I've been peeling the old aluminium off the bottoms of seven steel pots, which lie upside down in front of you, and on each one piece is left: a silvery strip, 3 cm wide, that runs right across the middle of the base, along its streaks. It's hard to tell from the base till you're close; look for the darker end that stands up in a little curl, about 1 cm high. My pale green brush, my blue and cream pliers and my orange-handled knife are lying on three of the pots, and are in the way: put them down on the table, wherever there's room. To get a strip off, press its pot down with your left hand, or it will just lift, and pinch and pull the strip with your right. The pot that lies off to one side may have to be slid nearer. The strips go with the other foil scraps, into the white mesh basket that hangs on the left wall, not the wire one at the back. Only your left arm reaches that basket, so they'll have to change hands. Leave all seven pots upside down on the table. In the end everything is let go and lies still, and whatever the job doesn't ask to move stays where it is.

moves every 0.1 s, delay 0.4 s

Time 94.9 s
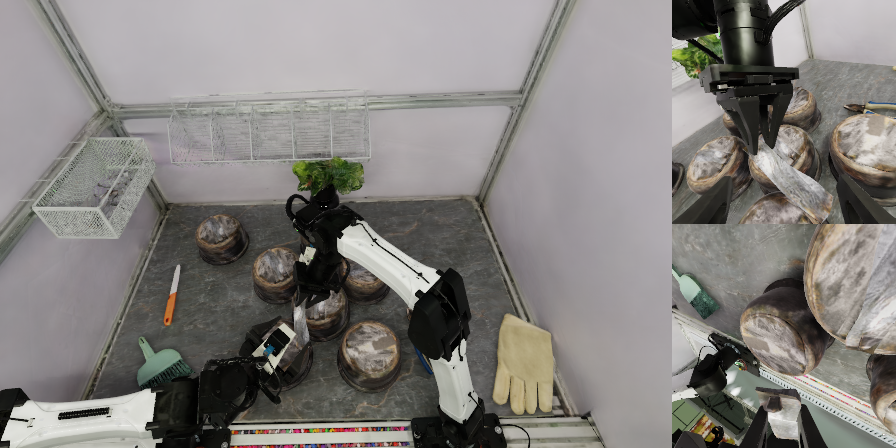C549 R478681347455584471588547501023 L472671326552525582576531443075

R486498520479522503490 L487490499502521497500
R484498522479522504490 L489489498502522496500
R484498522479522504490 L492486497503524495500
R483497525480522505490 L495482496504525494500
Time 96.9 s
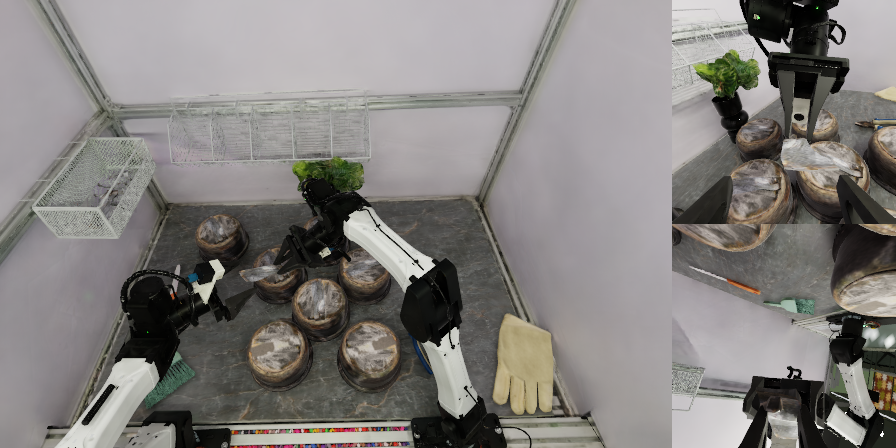C549 R464669362422556472548524415023 L449664353575515564561518423075

R499504501 L512475501509504498500
R499504501 L511475499509504498500
R500504500 L510475498509504498500
R500503499 L508474497509504498500
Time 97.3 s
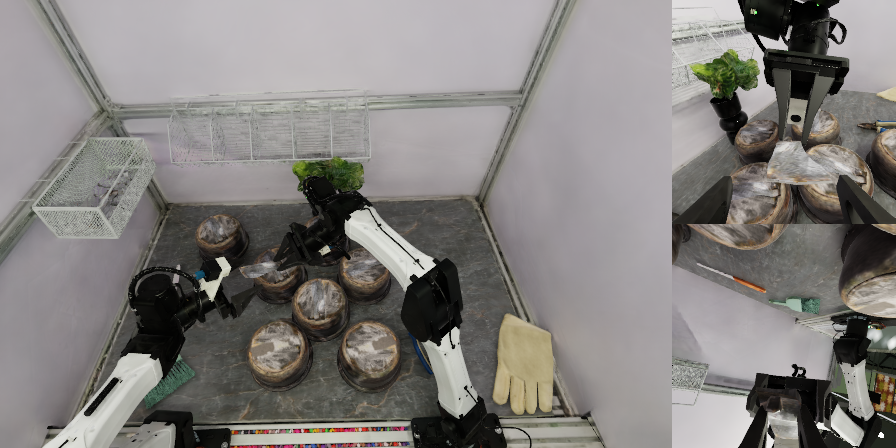C549 R464669362421555472547525415023 L450665355575515565562518424075

R501501499 L507475497508504498500
L507475496508504498500
L507476496508505498500
L507477495508505498460
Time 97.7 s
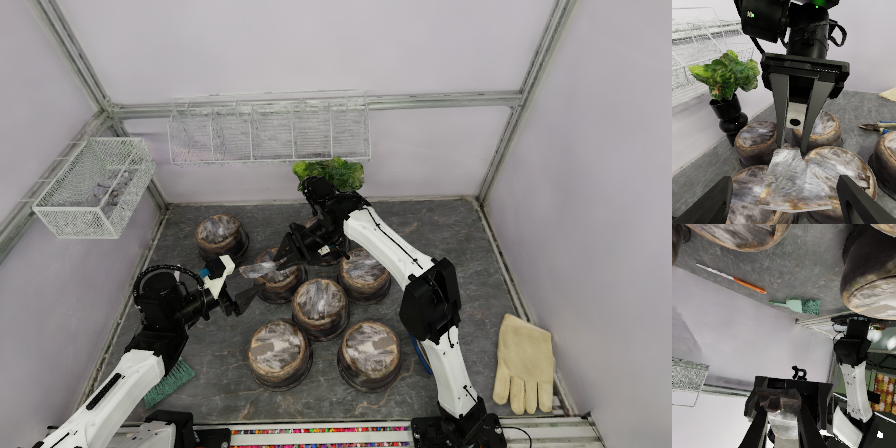C549 R464669363421555472547525416023 L452665356575515565562519424075

L506479496507504498460
L505486496505504499460
L501490498503501499464
R500503499 L500492500503500499469
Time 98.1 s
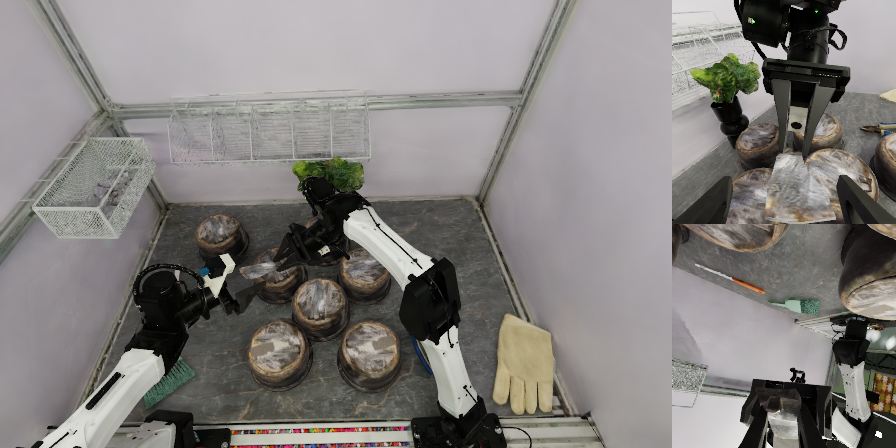C549 R464670363422555472548525416023 L452662357575512565562521424057

R500503499 L499493500503500499469
R501503500 L499493500503499499469
R501504501 L499493500
R501504501 L500494500
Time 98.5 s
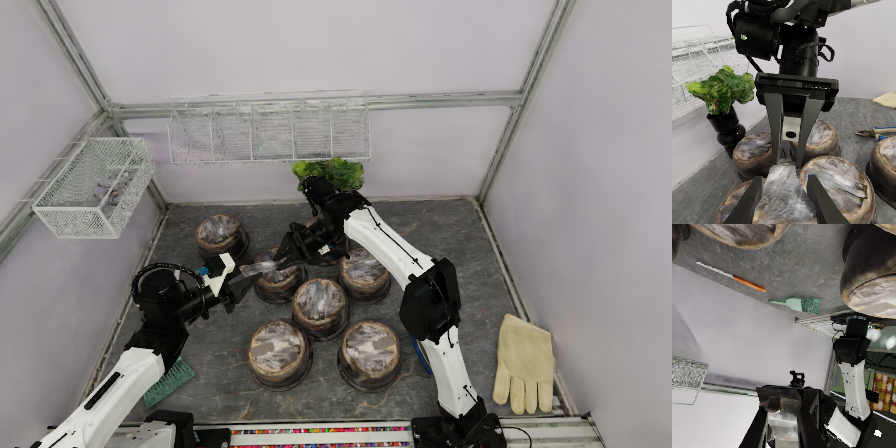C549 R464669363421555472548525416023 L454660355578511562559522422032

R501504501 L499494500
R501504501 L499495500
R501504501 L500495500
R501504501 L500496500
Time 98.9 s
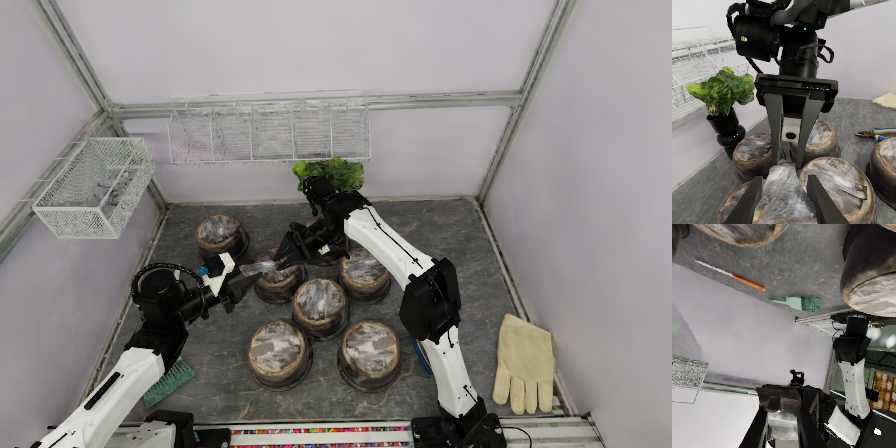C549 R464668363421554471548525416022 L454660355578510562559522422032

R501504501 L500496500
R501504501 L500496500
R501504501 L499496500
R501504501 L499496500
R501503501 L499497500
R501503501 L499497500
R501503501500501498529 L499497500
R501504501500501498529 L499497500
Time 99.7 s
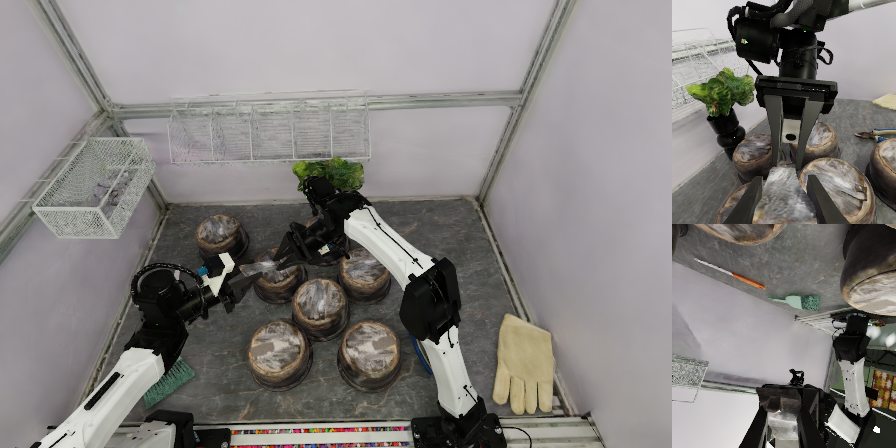C549 R464668363421553471548525416022 L454659355578510562559522422032

R501502500500501499519 L500501500
R499496498 L502513501494502502490
R498493497499499503500 L501519503491501502490
R498491497499499503500 L501519503491501502490
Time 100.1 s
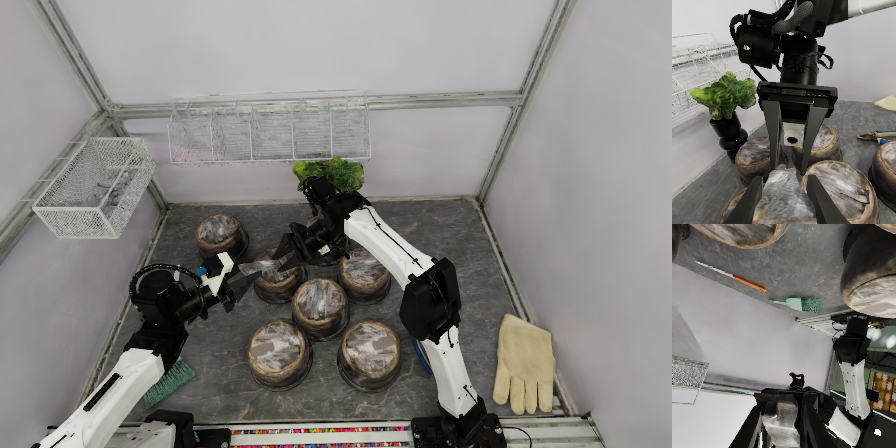C549 R465670364422557473547525415050 L453655355577504564561527425032

R498491497499499504500 L490515498492501502490
R498491496499499504500 L478510495492501502490
R500495495503496500500 L469498500493497501490
R504499494506494497500 L466487506494493499490
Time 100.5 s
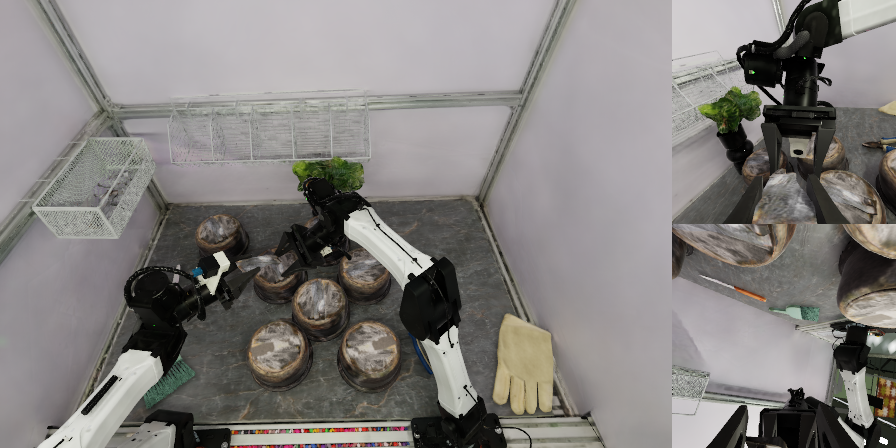C549 R465672364423558474547524415050 L454654355578503563560528425032

R506502493510492494500 L471482507494493498490
R504505496510493494500 L482493504493496498490
R505512496510493492500 L481494505491496497490
R506516497511492490500 L478493508490494496490
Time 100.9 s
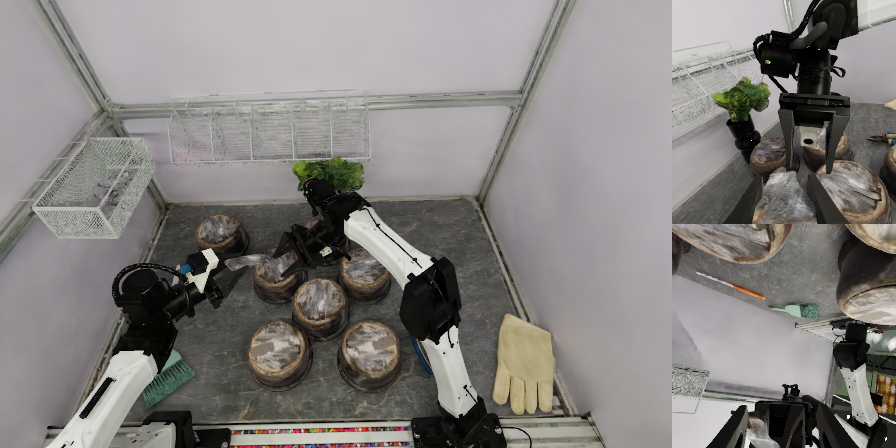C549 R465671363423557472548524416050 L444651357573505568565527428032

R508517497512492489500 L471487512490492495490
R506513499510493492500 L479494508491494496490
R507513498511493491500 L479496509490494495490
R507513499512492491500 L477496511490493495490
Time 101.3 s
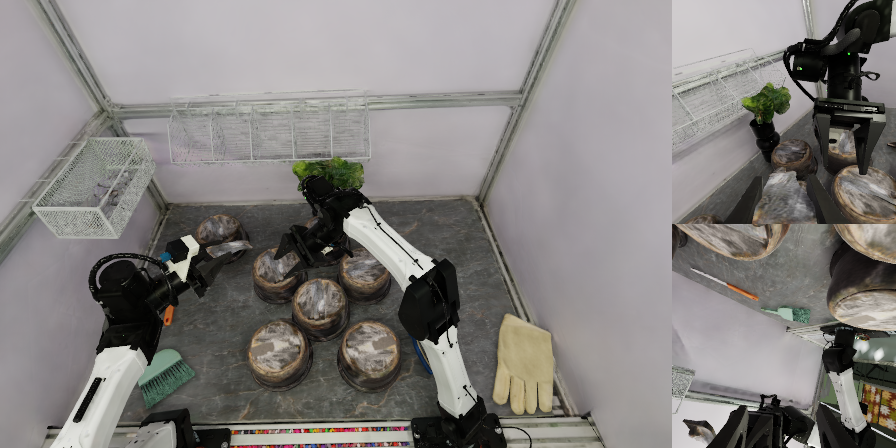C549 R467671361428563472555527421050 L437644360567504574570526434032

R508514498514491489500 L470489515490491494490
R506512499511493491500 L478494510491494495490
R507513499511493491500 L477495510491493495490
R508513500512492491500 L475495511490492494490
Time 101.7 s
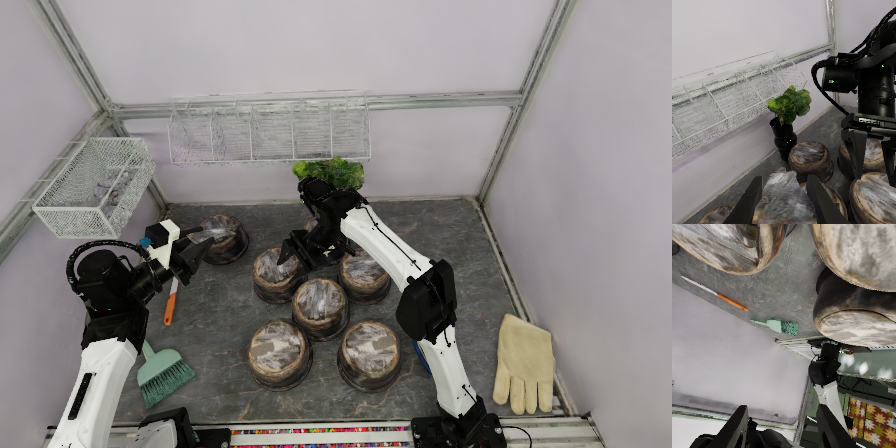C549 R469673360433569473561529426050 L430638363561504579576524440032

R509513499513491489500 L468490515490490494490
R507511499511493491500 L476495511491492494490
R508510498511493491500 L475496511491492494490
R509510499512492491500 L473496513491491493490
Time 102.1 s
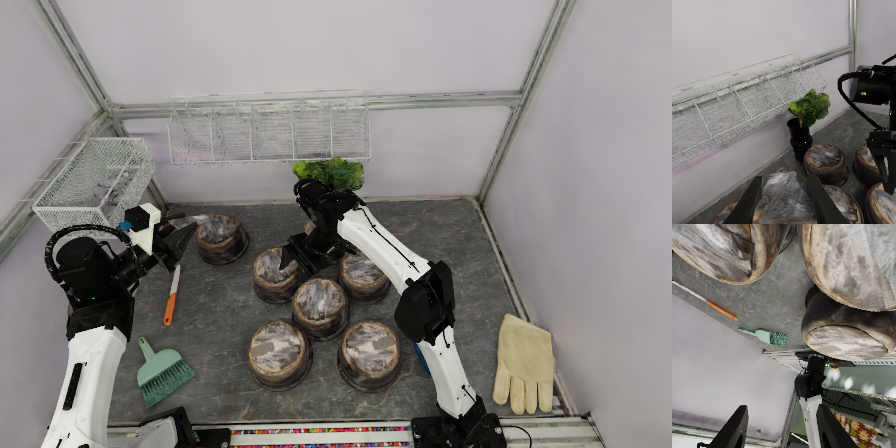C549 R471676359440576475567531433050 L422631367555504584581522446032

R511511498513491489500 L466490516491488493490
R510508498511493491500 L474496512492491494490
R510506498512492491500 L474496511491491494490
R512506497513492491500 L472496513491490493490
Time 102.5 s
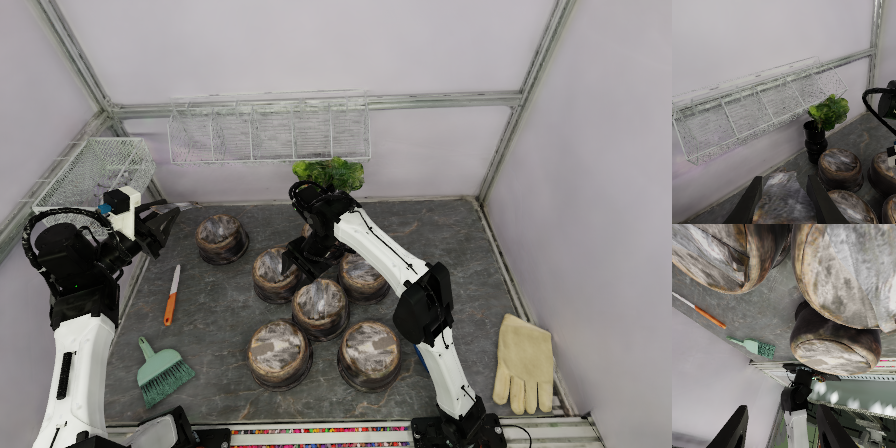C549 R472679358449583478575531441050 L413623372546504589587518454032

R513504497515491490500 L465490517491488493490
R511499498513493493500 L473498512492491493490
R509495501515492494500 L472500512491490493490
R511495502516492493500 L469500513491490493490
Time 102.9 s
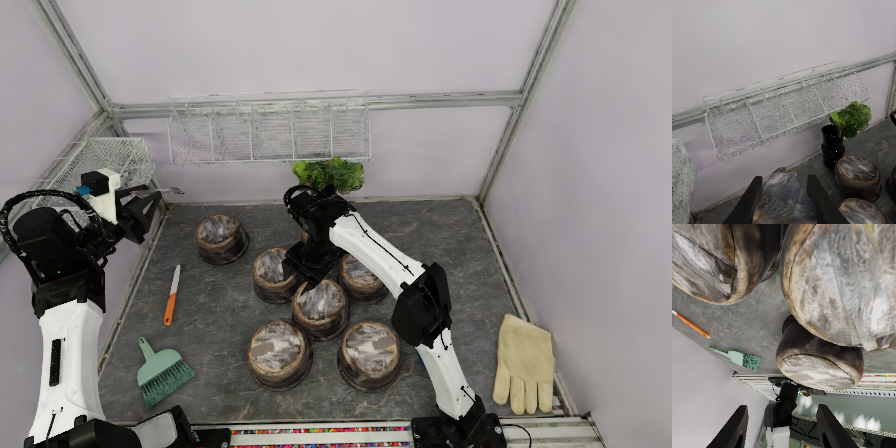C549 R474683357458589481581527448050 L404616376537504593591516463032

R512498501517491492500 L462494517491488493490
R511499500517490491500 L457497518491487492490
R511499501518490491500 L456502519491486491490
R511498503519490492500 L456506519491486491490
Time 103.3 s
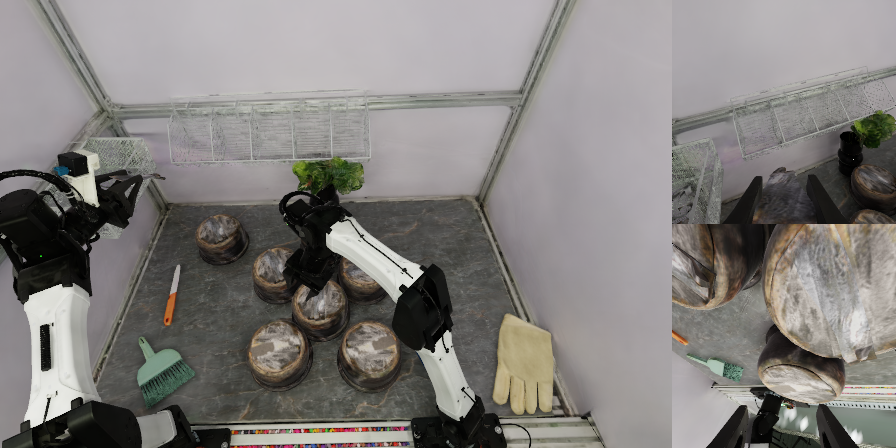C549 R477686355466593484587524456050 L396610380528505596595513472032

R512499503519490492500 L455508519491486491490
R511497504519490492500 L453509518491486492490
R510497505519490492500 L452510518491486492490
R507494507516493494500 L465513513492490492490
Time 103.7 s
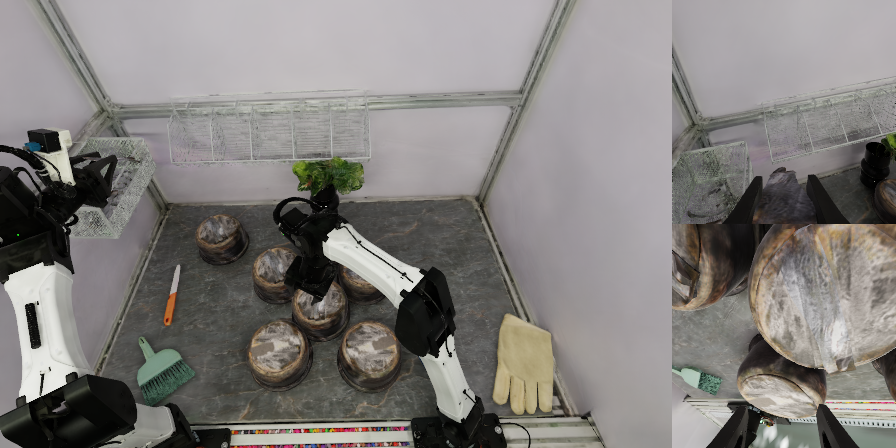C549 R479689353475596490592520465050 L385604385517505598598510483032

R509496507516492493500 L467518515492490492490
R510496507517491492500 L465521517491490492490
R511497505517491492500 L463519519492490493490
R510496504518491492500 L466532522488493493490
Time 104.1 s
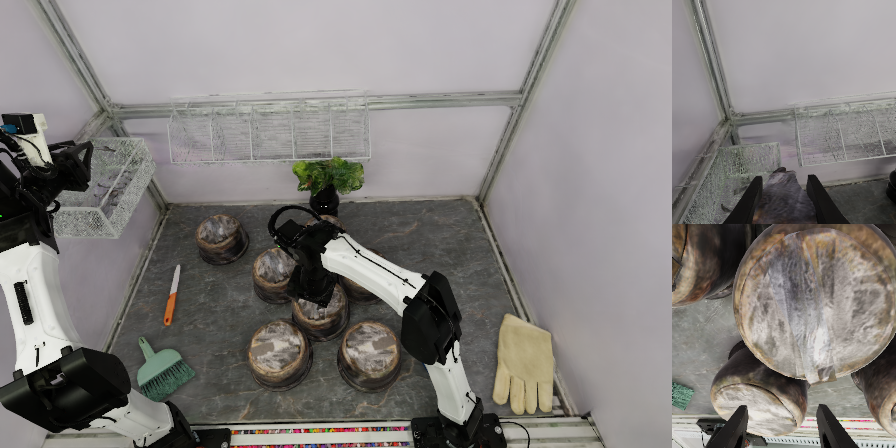C549 R482691351485599500596515477050 L370600392502507600600507497032

R510496505519490492500 L472545523484496493490
R510496506519491492500 L478549523482499494490
R510496507519491491500 L483554521481500495490
R509495508519491492500 L488554516482501496490
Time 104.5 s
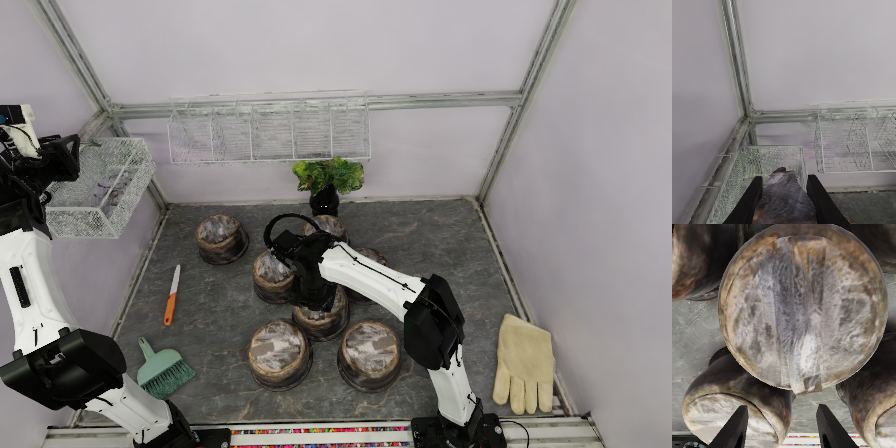C549 R484694350493599508599508486050 L361602397494511599600504505032

R508494508518492492500 L492551511483501496490
R507492509516493494500 L495543508486501497490
R504489511513496497500 L497537505488501497490
R503487511511497499500 L499533503489501497490
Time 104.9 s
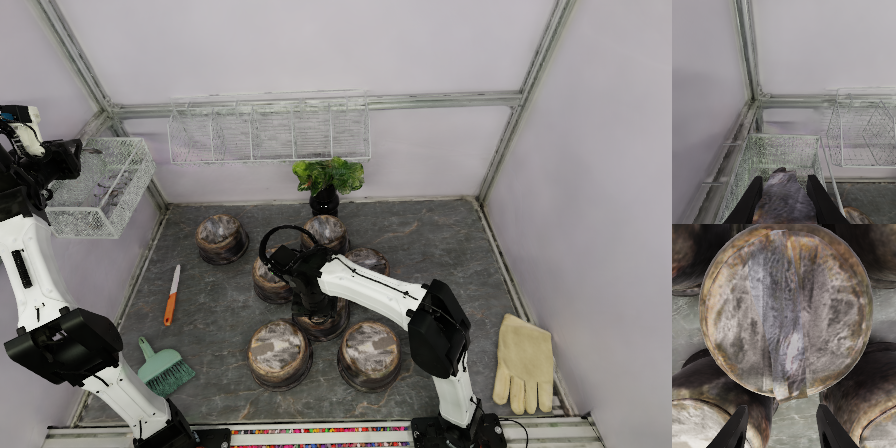C549 R487697348501598518600500496050 L355612404494523597600502506032

R503486510509498500500 L500531502490501497490
R503487509508499500500 L500529502491501497490
R503488508507499500500 L499528501492501497490
R502490506506499500500 L499530502492501497490
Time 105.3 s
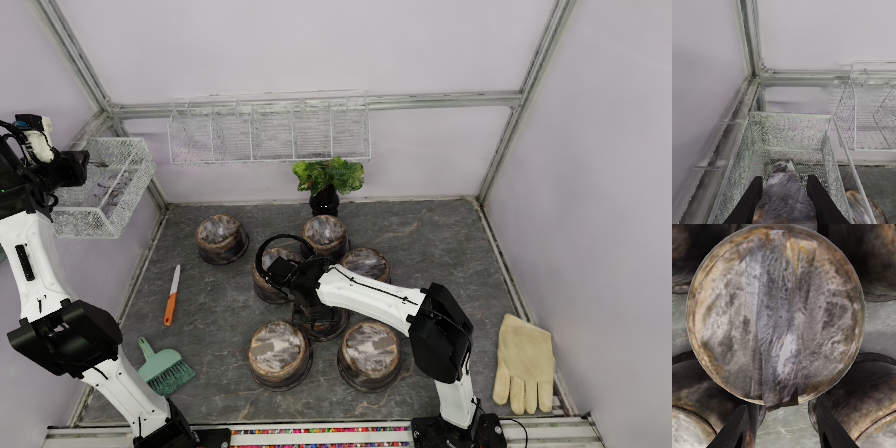C549 R488698348504597525600495501050 L353620406493532595600502506032

R501494504504499500500 L499532502491501497490
R500498502 L499534503490501496490
L499531502491501496490
L499529502492501496490
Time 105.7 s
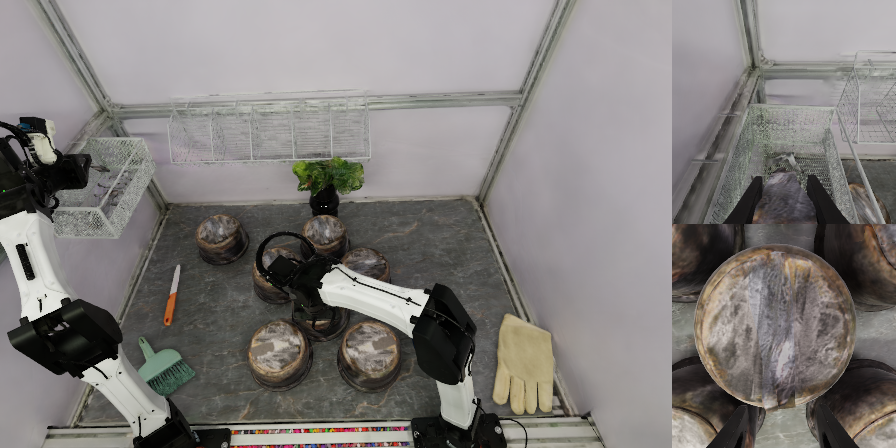C549 R488695350503595530600496502050 L353621406493534594600503506032

L500525502493501496515
L500524501494501496515
L500523502494501496514
L500524502494501496500
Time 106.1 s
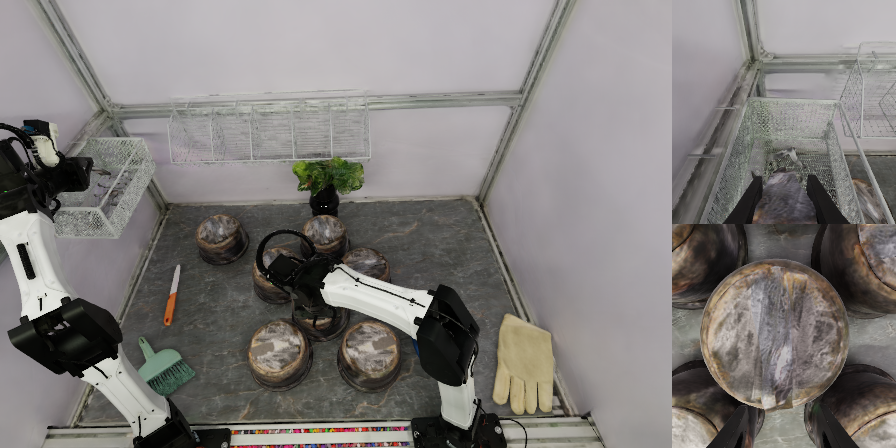C549 R489694351503594533600496502050 L352624406493536593600503506032

L501519501495501497500
L501515501496501497500
L501510501497501498500
L501505501
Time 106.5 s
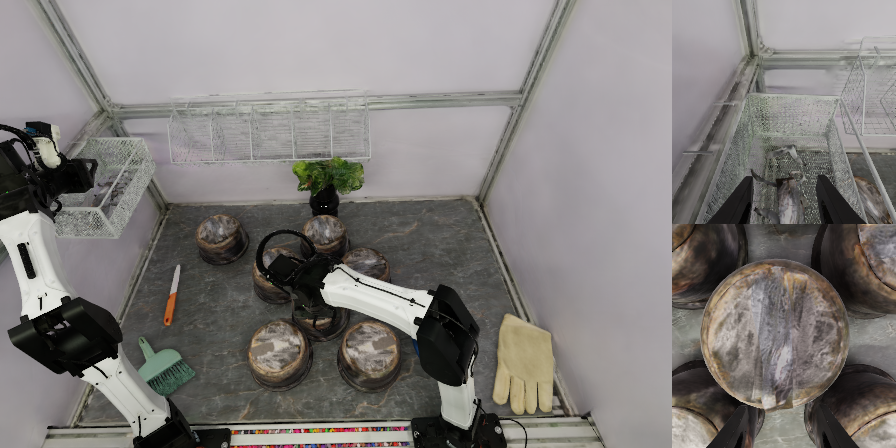C549 R489694351503594533600496502050 L352626406493537592600502506046

hold
L501498499
L501496499
L501496500
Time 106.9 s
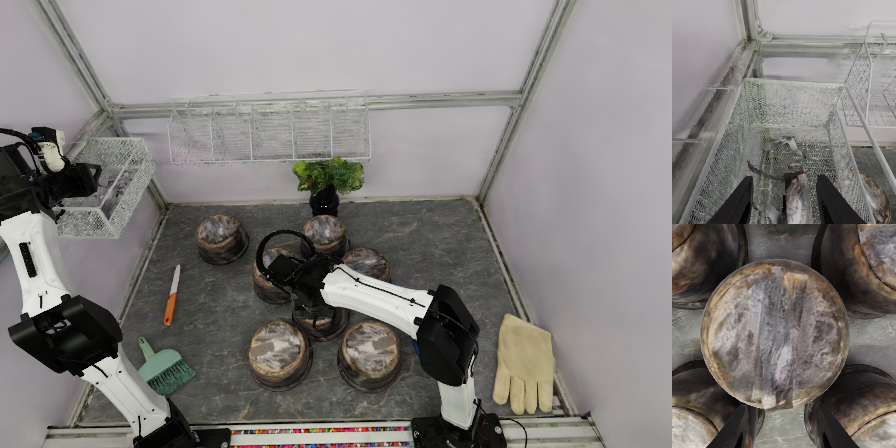C549 R489694351503594533600496502050 L352630406495542591600500506046

L502497500
L501496500
L500496499
L500497499
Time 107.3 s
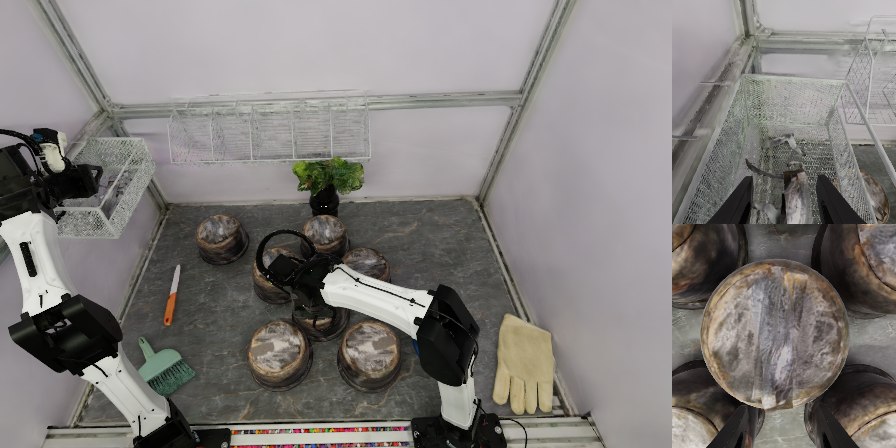C549 R489694351503594533600496502050 L352631406495542591600500505046

L500497500
L501497500
L500497500
L500497499
L500497499
L500497500
L500497500
L500497500
L500498500
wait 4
L505479497506500500500
L510459493512500500500
L523459486511504500500
L536463479508508500500
L546474474504512500500
L550487475500513499500
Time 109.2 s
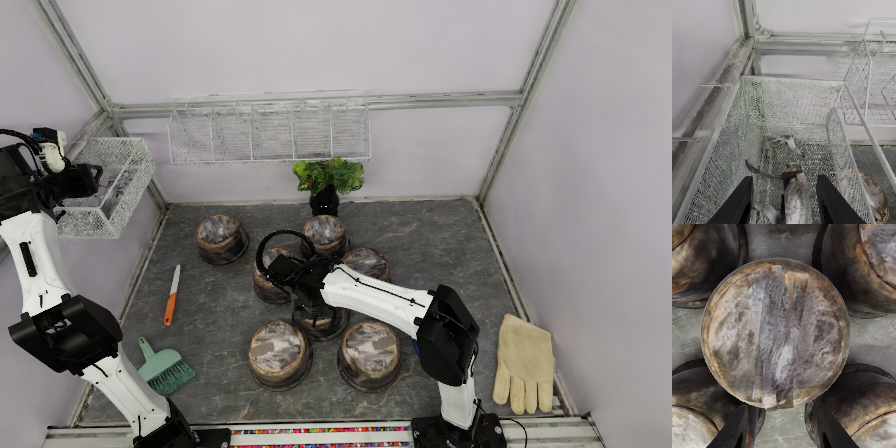C549 R488694350503595532600496503050 L353629406495541591600499505046

L549501476497513499500
L547509477494513498500
L535511482494510498500
L535510481495510498500
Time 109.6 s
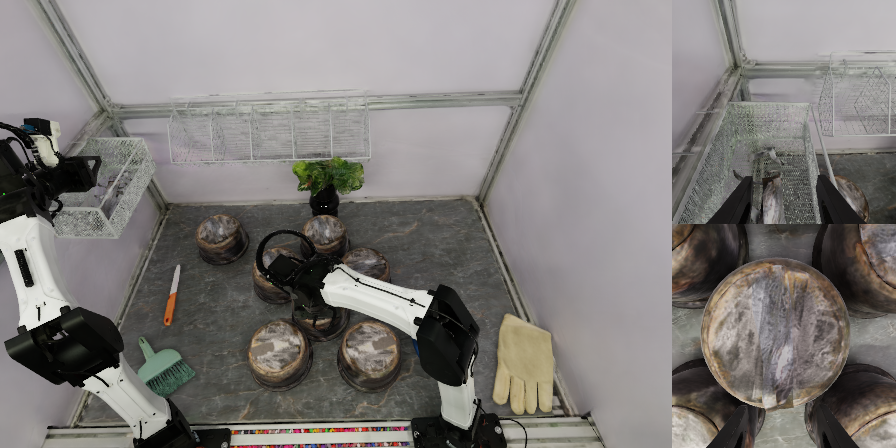C549 R488694350503595532600496503050 L363617400502532595600501497046

L538513479494511498500
L544515476494512498500
L535510480495510499500
L534515481496510499460
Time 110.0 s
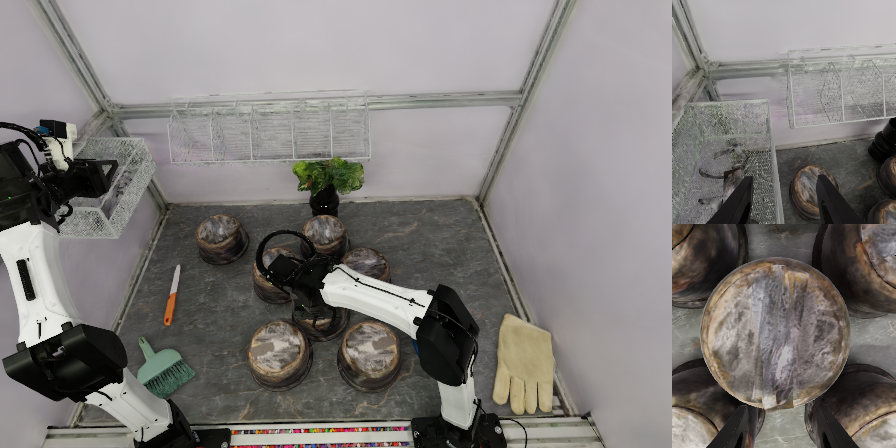C549 R488694350503595532600496503050 L375617395513535593599500486046

L534521482495511499460
L539529482494512499475
L540530483495513499500
L539532483496513499500
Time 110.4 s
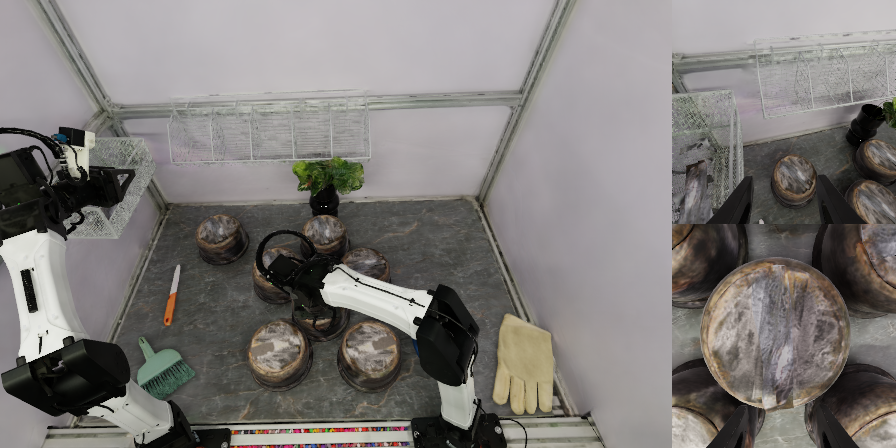C549 R488694350503595532600496503050 L386619390522537590597499477025

L537532484496513499500
L527522489499510500500
L527521490499510500500
L529523489500511501500
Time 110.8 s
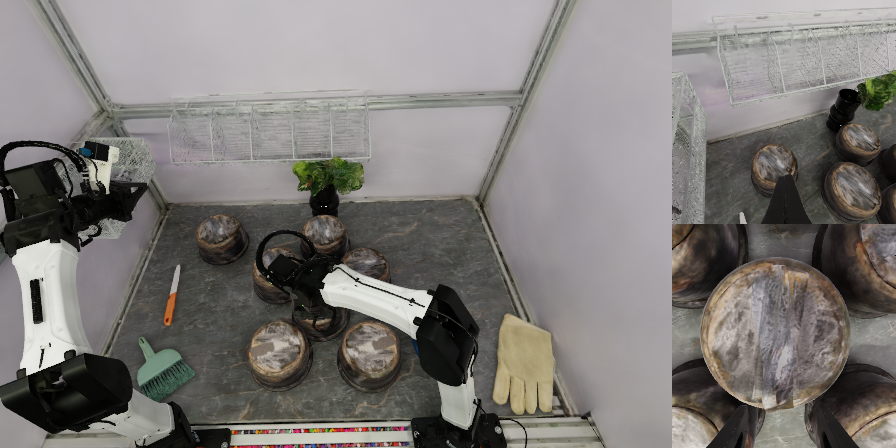C549 R488694350503595532600496503050 L397629385533543584594496465000

L535528486499512500500
L527521489499510500500
L526520489500510500500
L528522489500510500500
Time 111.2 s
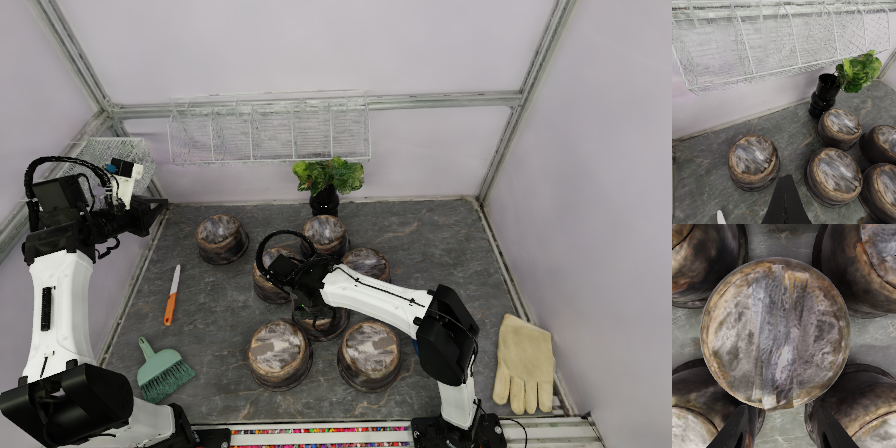C549 R488694350503595532600496503050 L406637382541545579590494456000

L534530486498512500500
L528523488499510500500
L526522489499510500500
L527524488499510499500
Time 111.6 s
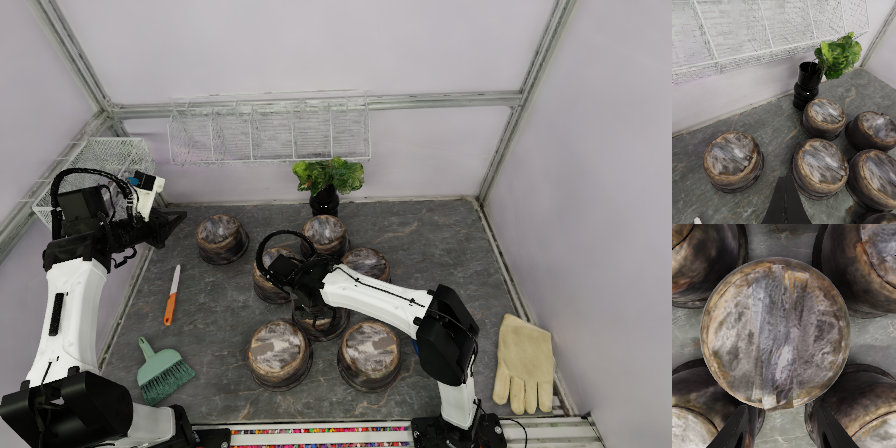C549 R488694350503595532600496503050 L413644380548547574586493449000

L533529485498512499500
L527523487499510499500
L526522488499510499500
L527523487500510499500
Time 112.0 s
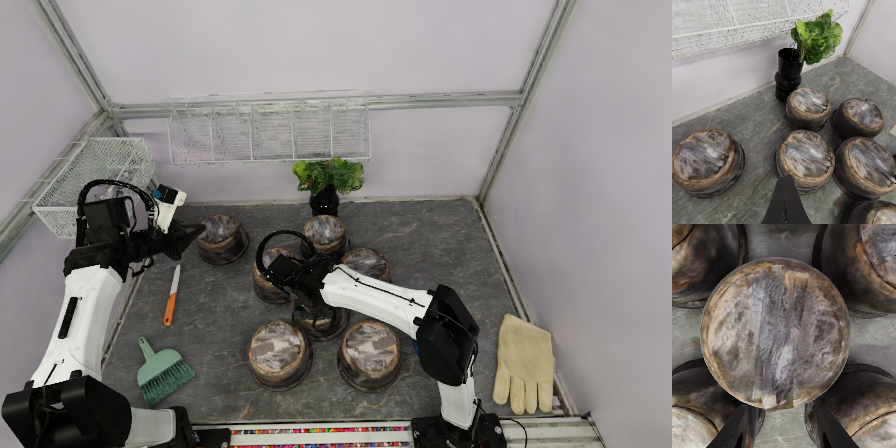C549 R488694350503595532600496503050 L423653377556549567579491440000

L533529485499512499500
L527523487499510499500
L526522488499509499500
L527523488499510499500
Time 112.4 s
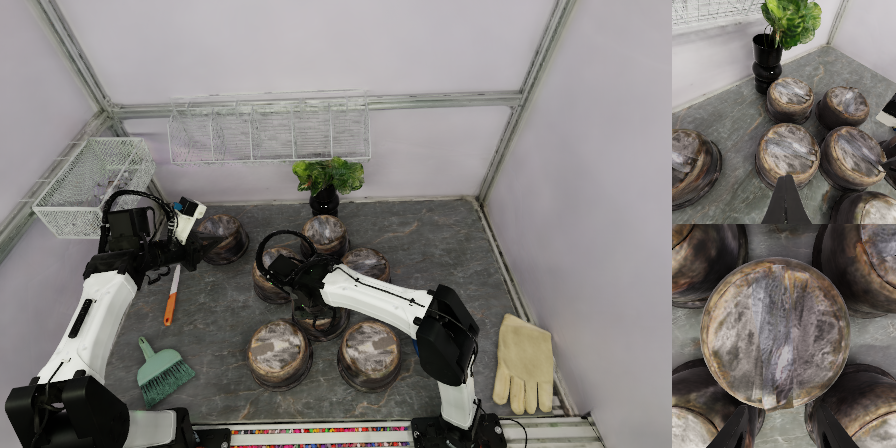C549 R488694350503595532600496503050 L432661374563551559573489433000

L532531485497512499500
L525526487497509499500
L524528489497509499500
L526532489497510499500
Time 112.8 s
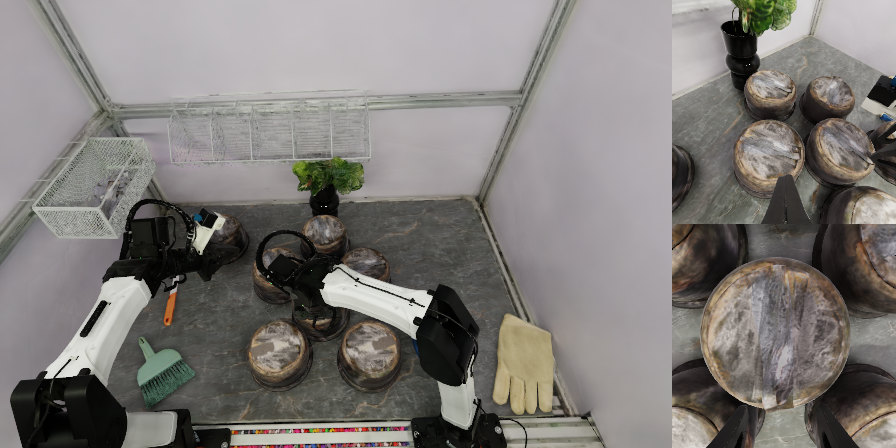C549 R488694350503595532600496503050 L441668371568551552566488426000

L532538487495512499500
L525532488496509499500
L524530488496509499500
L526530488497510498500
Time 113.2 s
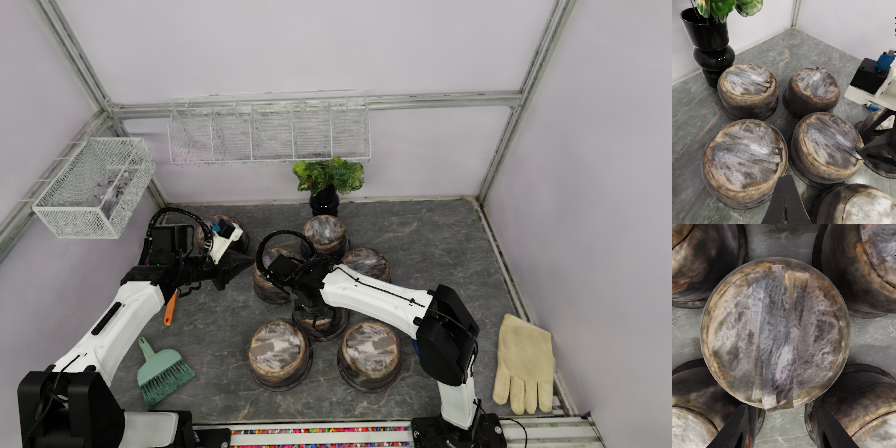C549 R488694350503595532600496503050 L448673368572552546559487421000

L530534487496511498500
L525531487495509499500
L520526488496508499500
L517521490497507499500
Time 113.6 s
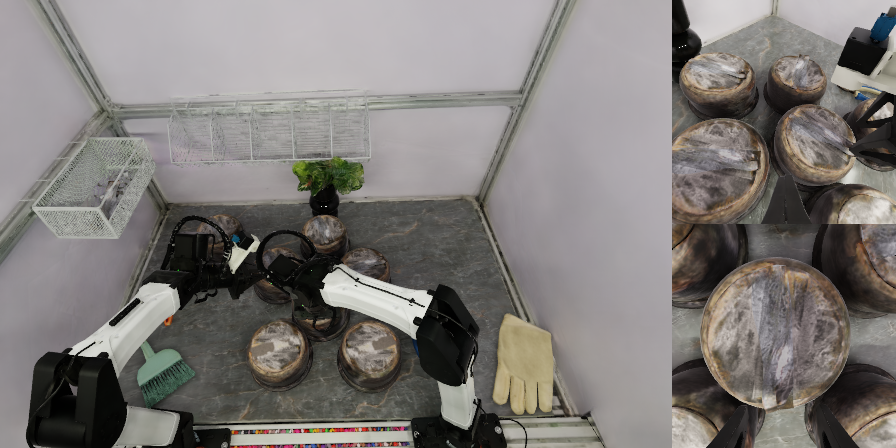C549 R488694350503595532600496503050 L456682365576553537551485416000

L516522489497507499500
L515523488496506499500
L512520488496505499500
L510517489496505499500
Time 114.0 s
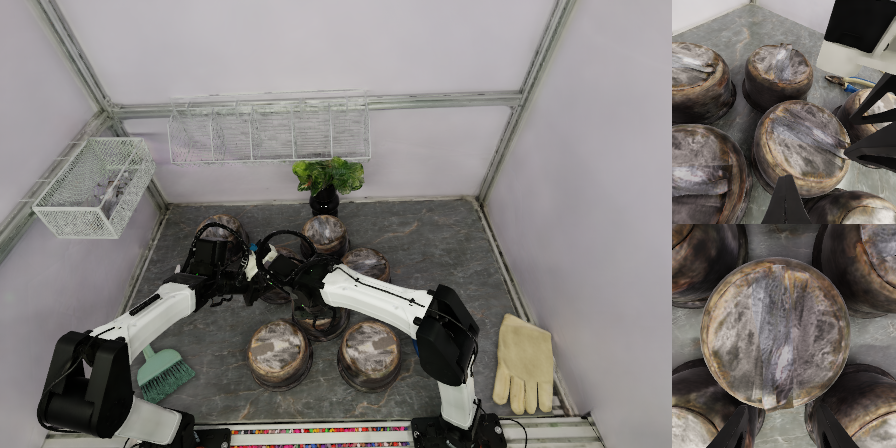C549 R488694350503595532600496503050 L464689363580553528543482412000

L508516490496504499500
L507517490496504499500
L507517489496504500500
L507517488495504500500
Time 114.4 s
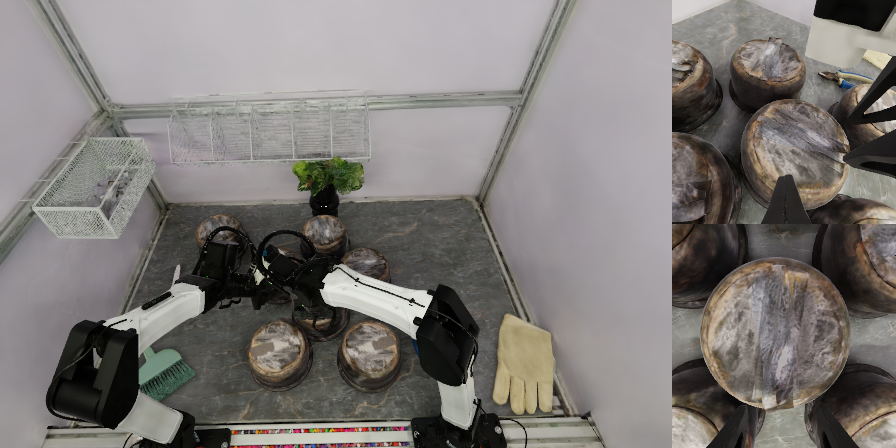C549 R488694350503595532600496503050 L469693362581553524538482409000

L506515489495504500500
L503513490496503500500
L501512491496502500500
L501510491497502499500
